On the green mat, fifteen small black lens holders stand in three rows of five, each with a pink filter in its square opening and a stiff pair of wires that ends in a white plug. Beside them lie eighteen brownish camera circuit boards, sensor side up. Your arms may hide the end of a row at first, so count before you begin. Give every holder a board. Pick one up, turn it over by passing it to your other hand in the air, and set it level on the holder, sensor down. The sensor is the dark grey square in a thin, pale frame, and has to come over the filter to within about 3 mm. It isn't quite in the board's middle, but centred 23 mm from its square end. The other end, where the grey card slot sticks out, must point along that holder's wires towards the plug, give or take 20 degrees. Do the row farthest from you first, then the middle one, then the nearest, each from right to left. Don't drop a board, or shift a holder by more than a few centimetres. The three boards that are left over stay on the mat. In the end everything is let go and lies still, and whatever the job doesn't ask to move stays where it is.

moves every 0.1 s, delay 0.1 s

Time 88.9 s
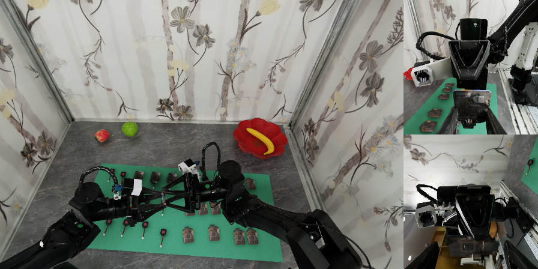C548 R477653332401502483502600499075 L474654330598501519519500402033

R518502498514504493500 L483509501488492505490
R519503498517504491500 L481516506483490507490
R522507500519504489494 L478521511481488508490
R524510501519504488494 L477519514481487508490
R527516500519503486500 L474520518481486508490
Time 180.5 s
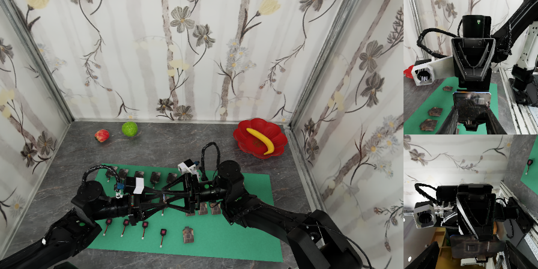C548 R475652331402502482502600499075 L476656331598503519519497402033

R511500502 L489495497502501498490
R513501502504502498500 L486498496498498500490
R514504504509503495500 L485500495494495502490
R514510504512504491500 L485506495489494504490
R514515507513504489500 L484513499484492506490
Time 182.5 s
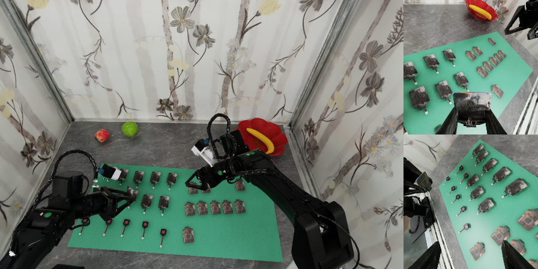C548 R495671356425566505549549572070 L443676342567558547573463442033

R521549515508487473500 L472526508482488513490
R521549514507486473500 L473526508482488514490
R520548513505484474500 L473527507482488514490
R519549511504483473500 L473528506482488514490
R519550510503483473500 L473528506481488514490
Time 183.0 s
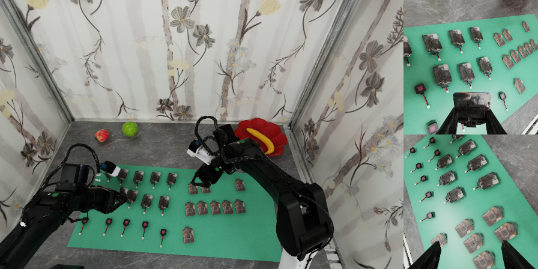C548 R500682366445583508546522586070 L434687347548578541586467460033

R519551508502482473500 L473528506481487514490
R518550506500481474500 L474528506481487515490
R517551504499480474500 L475529504480487515490
R517549502498480475500 L477528503481488514490
R515541495496485479500 L482521499485491511490
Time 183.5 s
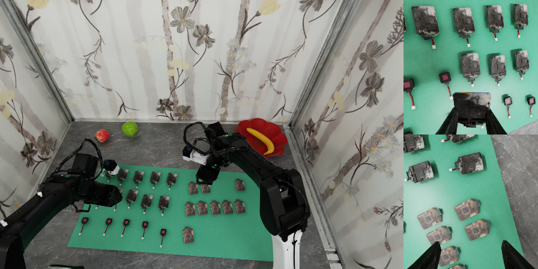C548 R504694375468594508530502596070 L425698352527592528595478478033

R514538493495485481500 L486518495486492510490
R514535491494486482500 L489516494486492510490
R513535492493486483500 L490516495485492509490
R512533488492490485500 L492513493487493507490
R512532485491490485500 L492511490487494507490
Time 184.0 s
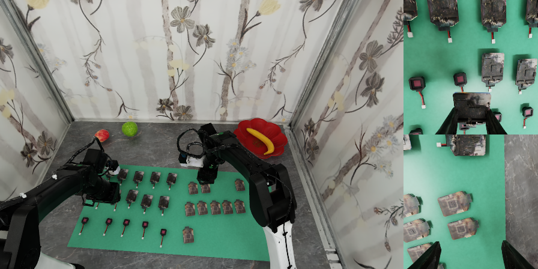C548 R505701379481598508513494599070 L422704354515597518598487486033

R512530484491490485500 L493509489487494507490
R511529485491489484500 L494510489486494508490
R511530484491489484500 L494511488486494508490
R512530483491489484500 L494511486485494509490
R513530481490489484500 L494510485485493509490
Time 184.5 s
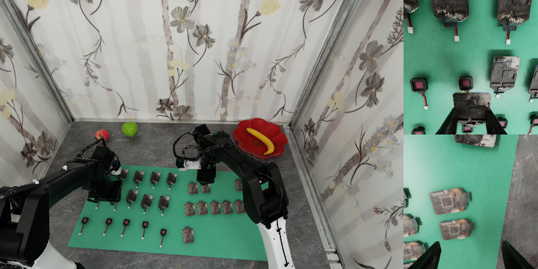C548 R505704380491599508500492600070 L421707355506599509599494490033

R513527482490492486500 L494507485487494507490
R512524482490495489500 L494504484490495505490
R512522481490497491500 L494502484492496503490
R512521481490499492500 L495502485492497502490
R511521481490499492500 L496502486493497502490
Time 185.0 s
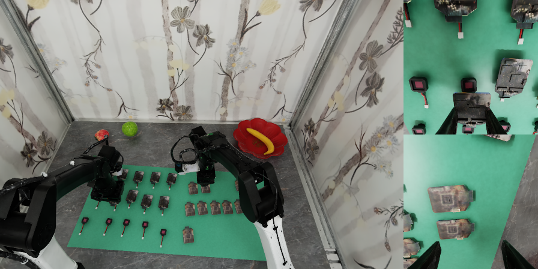C548 R506705380495600508493491599070 L421709355502600505600498493033

R511521481490500492500 L496502486493497502490
R509519482491500493500 L496501487493497502490
R507513486493500495500 L497501490495498501490
R505506490496500497500 L498501494497499501490
R504503494 L499501497
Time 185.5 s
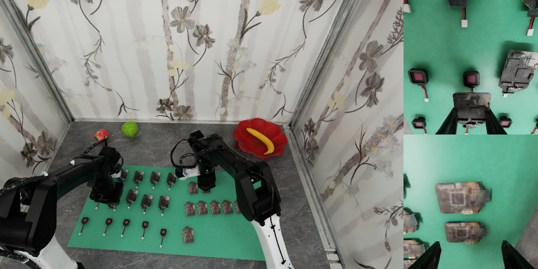C548 R508710376501600501492499600070 L420709352500600500600500496033

R503502497
R501501498
hold
hold
hold
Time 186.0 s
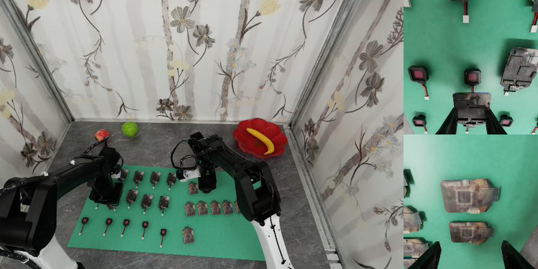C548 R509711375503600499492501600070 L420709352500600499600500496033

R499498502
R499498502
R499503501500501501500 L501501508
R498507501500502501500 L501502514499500500490
R498508501 L501501515
R498509502 L501501514499500500490
R497510502 L500501510
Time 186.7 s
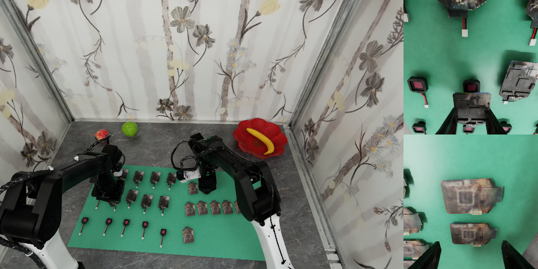C548 R509712374503600499493501600070 L420710356500600498600500496033

R497510502 L500501509499501501490
R498510502 L500503505
R497510502 L500505502
R497510502 L500504501
R498510502 L500505501
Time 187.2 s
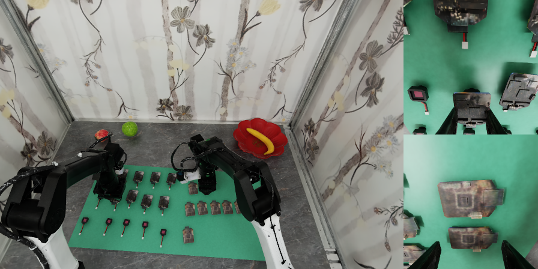C548 R509714375502600499493501600070 L420712358499600497600501496033

R498510502 L500506500
R498508502 L500506500
R498507502 L500507500
R498506501 L500506498
R498506501 L499505498
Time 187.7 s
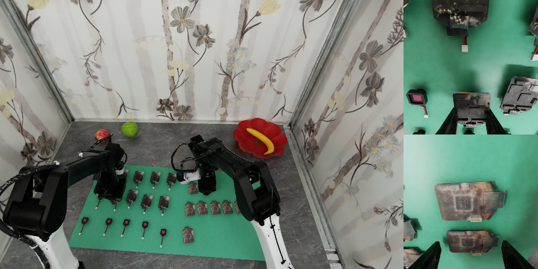C548 R509715375502600499493501600070 L420713358499600497600501496033

R498506501 L499504497
R498506501 L499504497
R499504500 L500504497
L500503497
L500502499
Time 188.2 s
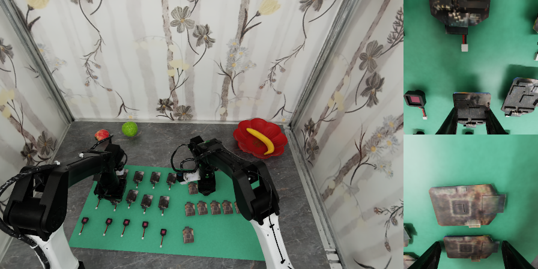C548 R509716375502600499494501600070 L420714358499600497600501496033

hold
hold
hold
hold
hold
R500499500500500500472 L500500499499500500514
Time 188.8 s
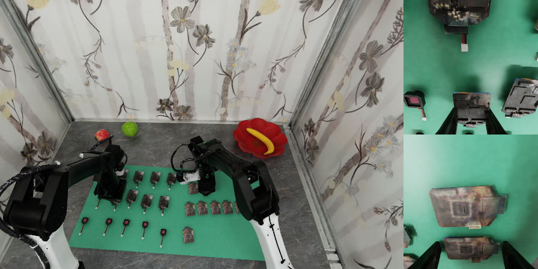C548 R508716375502600499494501600070 L420714358499600497600501496033

R500499500500500500472 L500500499499500500514
R500499500500500500486 L500500500500500500510
R500499500500500500492
R500499500500500500492
R500499500500500500492
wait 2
R500492500 L500492500
R500485500 L500485500
R500474500 L500474501
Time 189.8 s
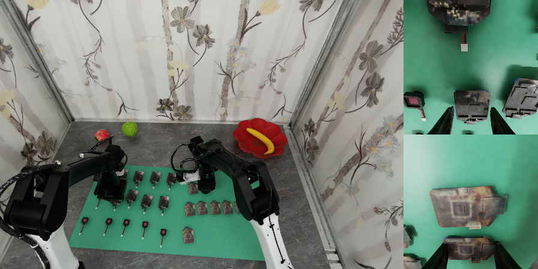C548 R509716374502600498494502600051 L420714357499600496600501496045

R499463502 L500463503
R498462501501507506490 L502460504508502495500
R498465498501514511490 L504463502513503490500
R497464493500519515490 L509466496516505486538
R496460492501522517490 L513470494518506484538
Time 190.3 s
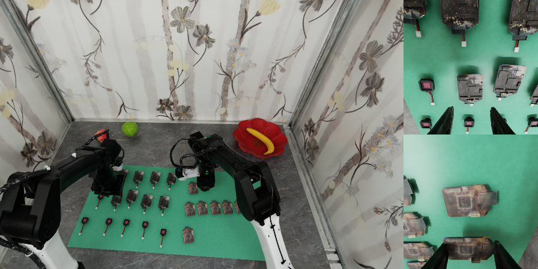C548 R507709372497600495502505600051 L421703357503600503600497493063

R492456494502523520490 L519470496519508483520
R488455492502523521490 L524468499521509482500
R485456490501522522490 L527467500522509482500
R483457489500522523490 L528468499522509481500
R482458489498522524490 L529468499522510481500
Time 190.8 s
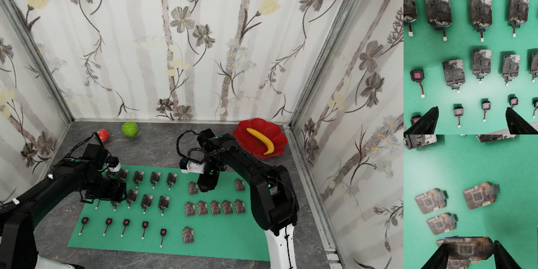C548 R505698366476597496528510595051 L426694351522595522597482483082

R482458489498522524490 L531467499522511481500
R482458489497521525490 L531466499522512481500
R481458488496520525490 L533465499523513482500
R480457489495519526490 L534465498523514482500
R480457489495518526490 L534465497523514482500
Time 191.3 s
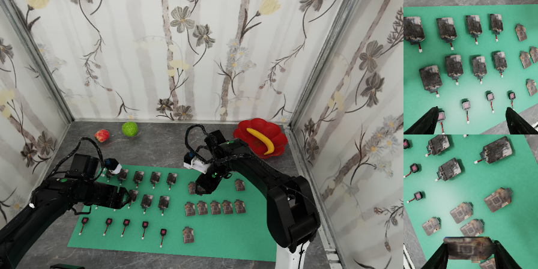C548 R501688358454589497548527584051 L435687347542583537589469468082

R480457488493517527490 L535464497524515482500
R480456488492515527490 L535463496524516482500
R479456488492514528490 L535461496525516482500
R479455488492514528490 L536460495525517482500
R479455487491512528490 L536459494525517483500
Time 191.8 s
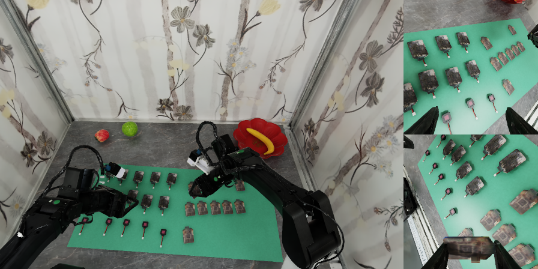C548 R496680350433574497554552566051 L445680342561565545577463448082

R478453487490511528490 L536458494525517483500
R477452487489509528490 L535457493525517483500
R478453485489508528490 L534457492525517482500
R478452484488506528490 L533456491525517483500
R477451482488504528490 L533455490526518483500
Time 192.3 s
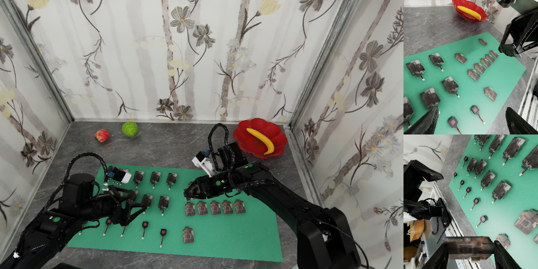C548 R491672343416554496548577543051 L455673338578546543561465428082

R476449482488502528490 L534453489527518483500
R476449482488501528490 L533453488527518483500
R477450483487500527490 L531453487527518484500
R479450484487499526490 L528454487528518484500
R482451487487497525490 L525458489528518485500
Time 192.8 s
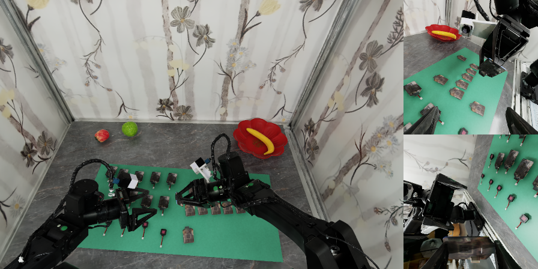C548 R484665335405530491529594516051 L466665334590525535541475412082

R484453489488496524490 L521462489527517485500
R489457493495496520490 L515465491523514487500
R490464495496495518490 L512467490523513488500
R491471496495495516490 L510466490523513488500
R491478496498496513490 L510472491519511491500
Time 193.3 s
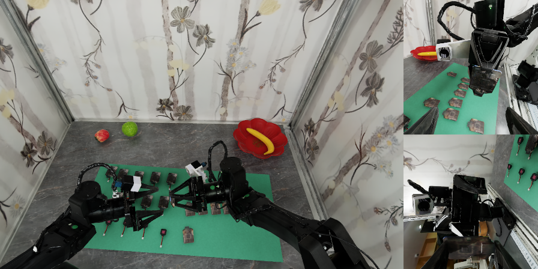C548 R479657332402510485510599496051 L472661333596510525526487404082

R492479496502497510490 L509475492516509493500
R493477497507499509490 L509476492513506494500
R493479498509499508490 L508478493512505495500
R493482499509500507490 L508479495511504495500
R493484500509501506490 L506480498510502495500
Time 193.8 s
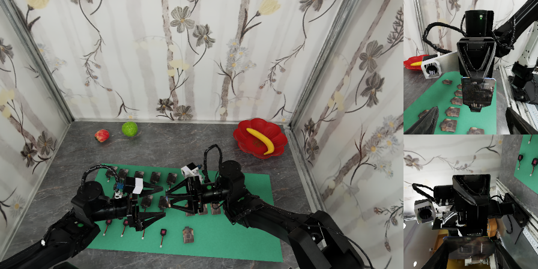C548 R477656331402505482507599491051 L475660331598507519520491402082

R494484501509501506490 L506480499510502495473
R494483502509501506490 L505479499510501495473
R495483504509502506490 L504479499510501495486
R496483504509502507490 L502478499510501495500
R496482505509502507490 L501479499509501495500
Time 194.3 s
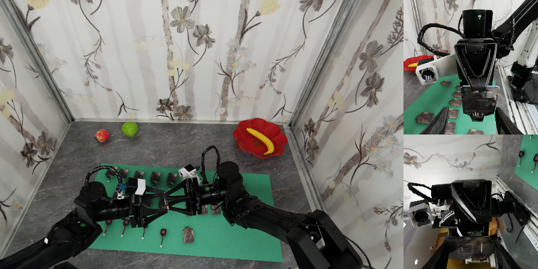C548 R476656330402505481507599490051 L476660331598506519519492402056

R497483505509502507490 L501479499509501496500
R497483504510502506490 L501479499509501496500
R497484503509502506490 L501481499508501496500
R498486503508501505490 L501482499508501496500
R499488502507501504490 L501485499506501497500
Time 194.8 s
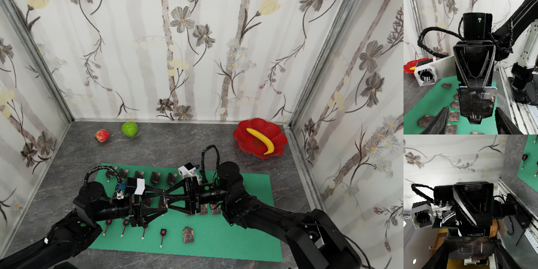C548 R475654330402502482504600494051 L476658331598503519519495402056

R500492502504501502490 L501490499504501498500
R500496501 L501495499
hold
L500502499
L500503499
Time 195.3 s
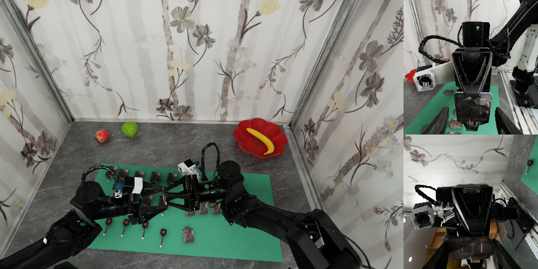C548 R475652331401501483502600498051 L476654331598500519519499402056

L500502500
L500502500
L500502500
L500502500
L500502500
L500502500
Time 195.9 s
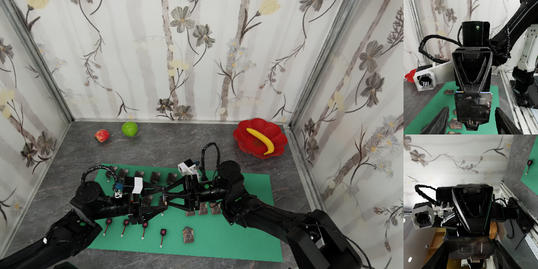C548 R475652331401501483502600498051 L476654331598500519519499402056

L500502500
L500502500
L500502500
L500502500499500501467
L500502500499500501468
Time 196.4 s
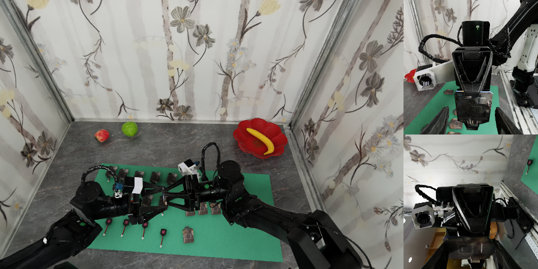C548 R475652331401502483502600498051 L476654331598500518518499402041

L500502500499500501483
L500502500499500500492
L500501500499500500492
L500501500499500500492
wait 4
R500500499500499500525
R500500499500499500525
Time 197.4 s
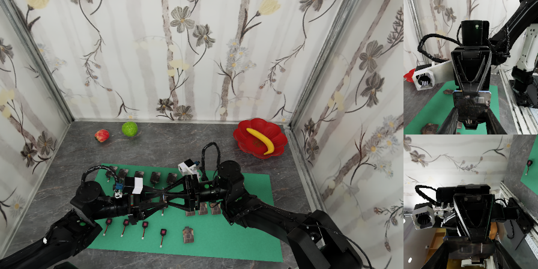C548 R475652331401502483502600498058 L477655331598501518518499402033

R500500500500499500517
hold
hold
hold
R506502501 L494500500
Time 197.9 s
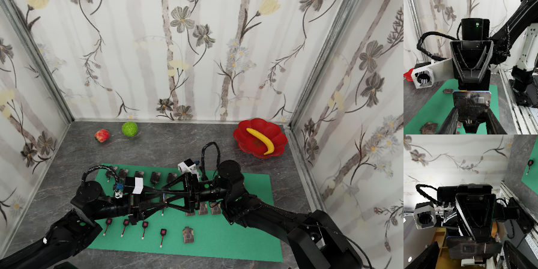C548 R475652331402501483502600498075 L477655331598501518518498402033

R511501503 L489500499
R513502502505502498500 L486501497498497502490
R515503503509504495500 L484503497495493504490
R515507502513504492500 L483508497491491506490
R515511504514504490500 L481514502488488507490
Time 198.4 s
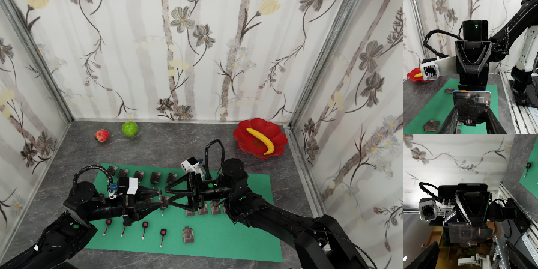C548 R479650331401504484503600507075 L473652329598502520520498402033

R517517508515504488494 L477519508486486509490
R519522509515505486494 L474520510486485509490
R522527509516504484500 L470520511486484510490
R524530509517504482500 L468519511487484510490
R525534510518501480500 L465521512486484511490
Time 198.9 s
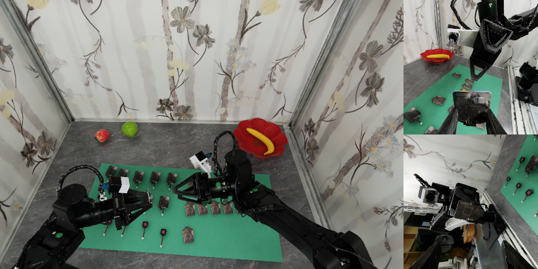C548 R485652334402521492517594528070 L463658332592515537539485409033

R526537509518500478500 L464524511485484512490
R526539508518497477500 L463526511484485513490
R526544508517496476500 L464526509485486513490
R526549508515495475500 L464527509485486513490
R526550508514493474500 L465529508484486513490
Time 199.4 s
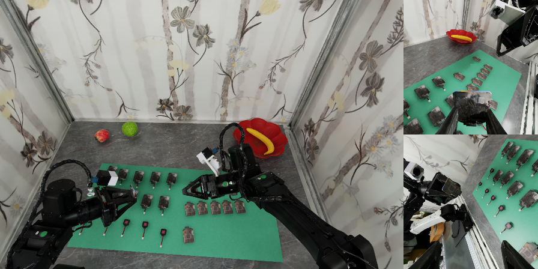C548 R493660339410544500537577552070 L448665338578534552560478423033

R526548507514492474500 L465529508484487514490
R525546508514491474500 L465527509484488515490
R525545507513490474500 L464527509484488515490
R525545507511488474500 L464527509484488515490
R525545507510487474500 L464528508484488515490
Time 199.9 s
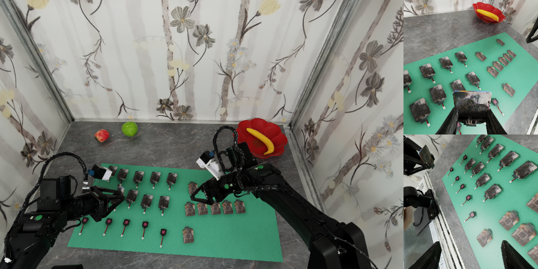C548 R500672344426567503549551571070 L435675343561557554577474441033

R526545506509487474500 L465528508484489515490
R526545505508486474500 L464526508484489515490
R525544505507485475500 L464526509484490515490
R523544505507483475500 L464527509484490516490
R523544504506483475500 L464528508483491516490
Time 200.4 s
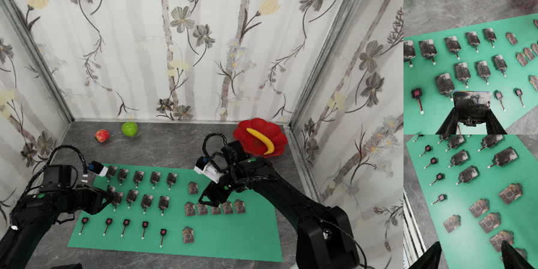C548 R507684349446584505546524585070 L423686348542578547588477459033

R523544502505482475500 L464528507482491516490
R521543500503480475500 L464528507482491515490
R520543499502480475500 L465529506481491515490
R520542499501480476500 L467529504481492514490
R518534495499485481500 L475521501485494511490
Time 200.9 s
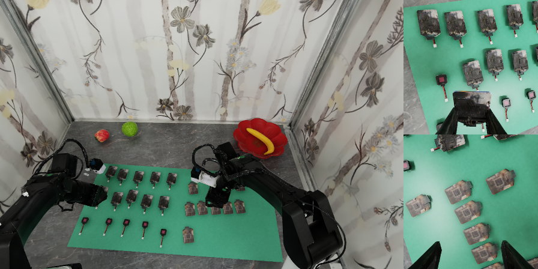C548 R512696353468595506529504596070 L411697353523592531595486472033

R516530494498486482500 L479519498486494510490
R514527493497486483500 L482517496486494509490
R513527492496486484500 L483518496485494509490
R513525489494490486500 L488514494487496506490
R514523488494490486500 L490512492487496506490
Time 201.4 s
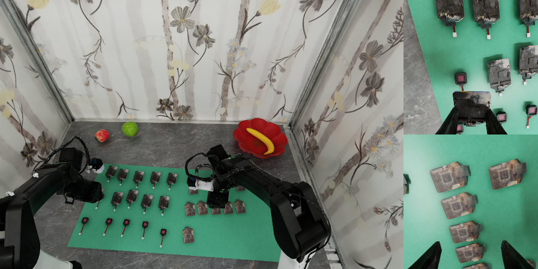C548 R514703355482598506513496599070 L405703356512597520597493479033

R512521488494490486500 L493510491487496506490
R511521487494490486500 L494511491486497506490
R511521486493490486500 L494512490486497506490
R513519485492492488500 L495509488488497505490
R513519486492492487500 L496509487487497505490
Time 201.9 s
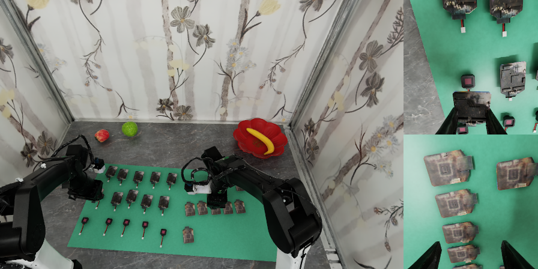C548 R514706356490599507501494600070 L403707357506599511598497482033

R513519485493492487500 L496510487486497505490
R512518485492493488500 L497509488487497504490
R512517484492495490500 L497507487490497503490
R512514485492498491500 L497503485492498502490
R512514484492499492500 L498502486493499502490
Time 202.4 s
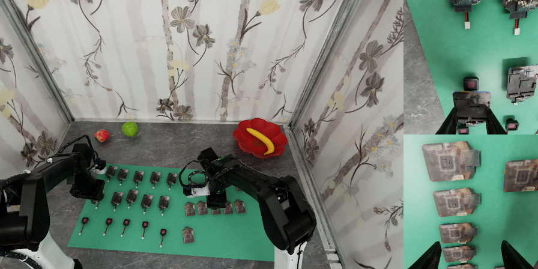C548 R515707357496600507494493600069 L403709357502600505599499484033

R511513484492499493500 L498502487493499502490
R511514484491499493500 L498502487493499501490
R510512485492500494500 L499502490494499501490
R508508488494500496500 L499502493496499501490
R504503493497500498500 L500501496
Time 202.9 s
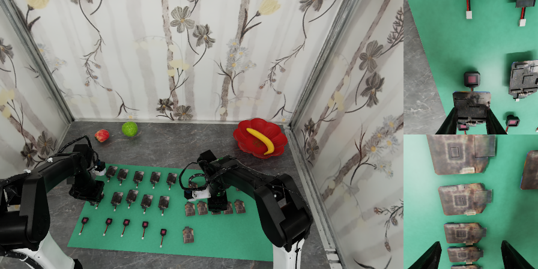C548 R517710353501600501493499600069 L402709354501600500599500485033

R502501496 L500501498
R501501497
R501501498
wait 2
R501506499 L501501507
R501510499500502500500 L502502513499500500490
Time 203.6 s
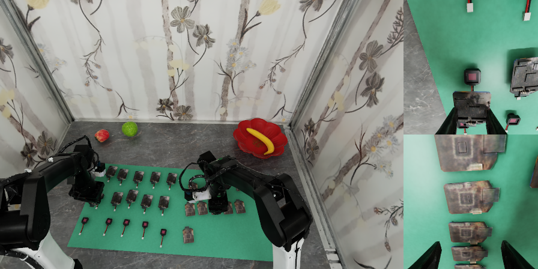C548 R518710352502600499493501600069 L402709354500600499599500486033

R500510500 L502501513
R498510503 L503501513
R497510504 L502502509499499501490
R497509504 L502502508
R498509504 L501504505
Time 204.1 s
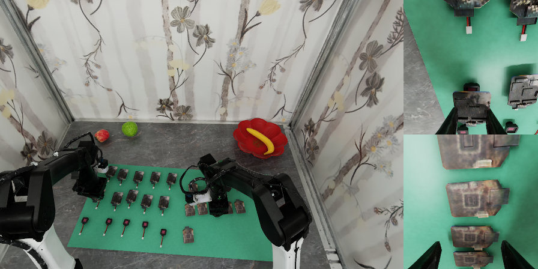C548 R518713351502600498493502600069 L403710359500600498599500485033

R497508504 L500506501
R497507504 L499505500
R498507504 L499506500
R498507504 L500507499
R498506503 L500508499
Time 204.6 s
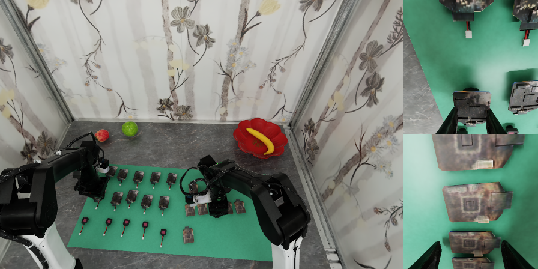C548 R518715352502600499493502600069 L404711360499600497599500486033

R498505503 L500508499
R498503503 L500507498
R498503503 L500506497
R498503503 L500506496
R499503502 L500505496
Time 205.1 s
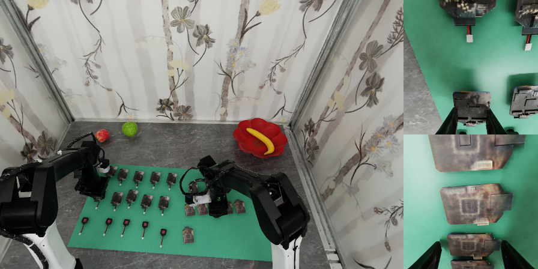C548 R518716352502600499494501600069 L404712360499600497599500486033

R499502501 L500504497
L500502499
hold
hold
hold
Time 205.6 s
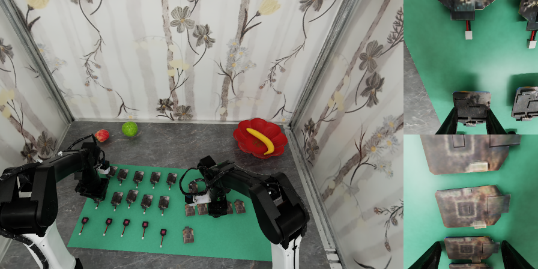C548 R518716352501600500495500600069 L404713359499600497599500486033

hold
hold
R500500500500500500473 L500500500499500500521
R500500500500500500473 L500500500499500500521
R500500500500500500486 L500500500499500500515
R500500500500500500492
